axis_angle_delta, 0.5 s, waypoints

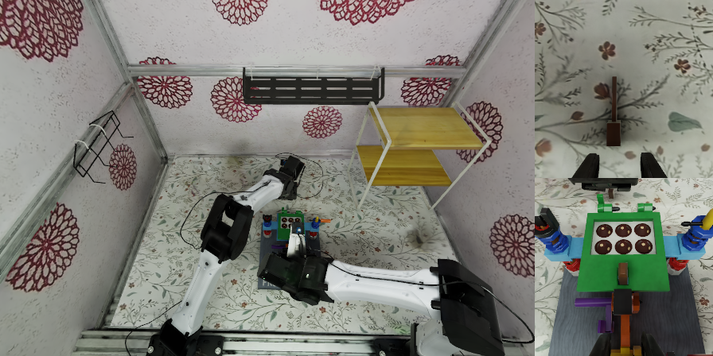R 238 11 131, 75 1 -66, -2 -100 -3, 25. L 519 32 42, 51 -4 -86, -8 -100 0, 28. Camera -74 76 833, 65 2 -76, 2 -100 -1

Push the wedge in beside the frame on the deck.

right position: 0.0 0.0 0.0; gripper: 2.4
left position: 1.4 0.4 -2.5; rotation: -0.16 0.03 0.99 0.3; gripper: 2.9
